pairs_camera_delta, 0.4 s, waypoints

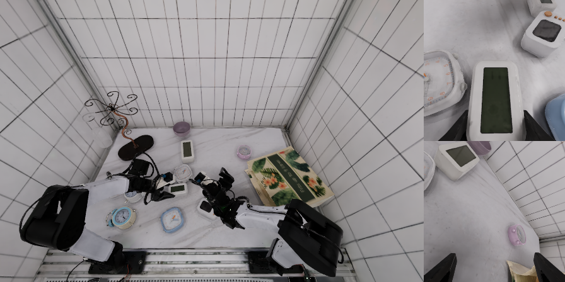R 25 162 755, -5 -48 88, 60 -72 -35, 87. L -190 236 782, 76 34 56, 17 73 -66, 54. Camera 800, 0 -65 -76

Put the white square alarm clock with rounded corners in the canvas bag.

R: position x=-96 y=+8 z=+25 rotation rx=-22.0 ry=-19.6 rz=+13.3 grip=+5 | L: position x=-135 y=-34 z=-79 rotation rx=-0.8 ry=-13.7 rz=-8.2 grip=-40
